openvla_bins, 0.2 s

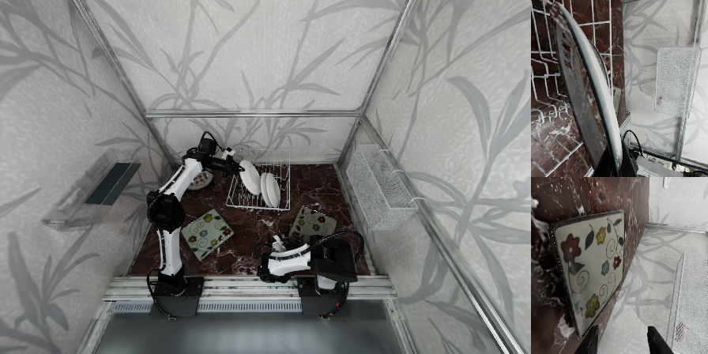R 149 290 781, 51 -34 79, 16 -87 -47, 40. L -116 -35 870, 90 20 39, 43 -55 -72, 4. Camera 905, -1 -64 -77

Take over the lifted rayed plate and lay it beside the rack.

128 128 128 128 128 128 110 124 125 124 130 130 128 0
